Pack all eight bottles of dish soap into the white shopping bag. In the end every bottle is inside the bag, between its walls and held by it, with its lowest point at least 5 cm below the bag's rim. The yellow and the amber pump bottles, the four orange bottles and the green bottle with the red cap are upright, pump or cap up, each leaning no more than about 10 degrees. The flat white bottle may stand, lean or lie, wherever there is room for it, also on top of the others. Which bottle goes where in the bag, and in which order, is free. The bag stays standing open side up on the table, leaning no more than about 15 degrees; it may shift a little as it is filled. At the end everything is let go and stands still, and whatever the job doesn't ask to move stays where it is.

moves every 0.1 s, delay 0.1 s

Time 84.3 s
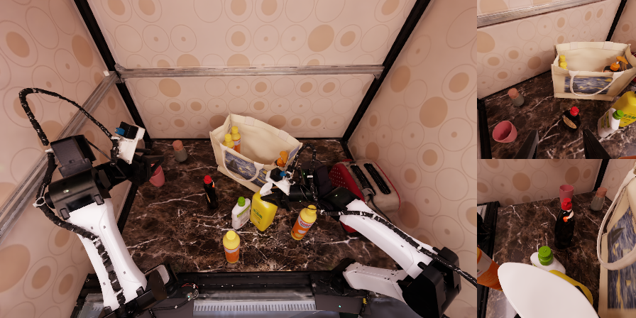C551 R524662344414544527530501595035 L443617347547540579586500449047

R524444490498514500490
R527439488498517500490
R525435489498518501490
R524435492497518502490
R522437496497519504490
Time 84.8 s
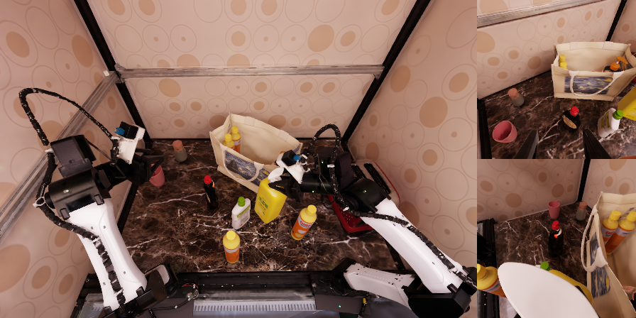C551 R529635341418541540544500590035 L443617347547540579586500449047

R521439501498520505490
R517443506497521506490
R515445511497521507490
R514445515498522509490
R515443518499522511490
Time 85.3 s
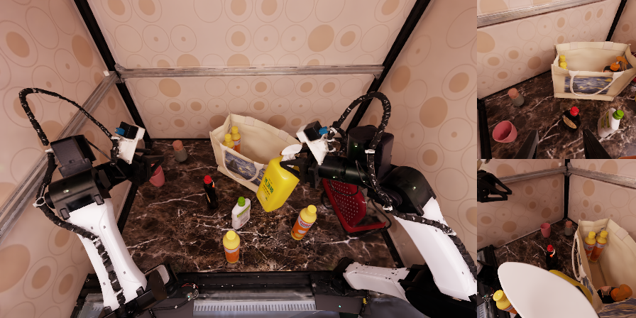C551 R533607339422532553558506582035 L443617347547540579586500449047

R517441522501523513490
R518439526503524515490
R520441535506526517490
R521442542508527518490
R521453549509528515490
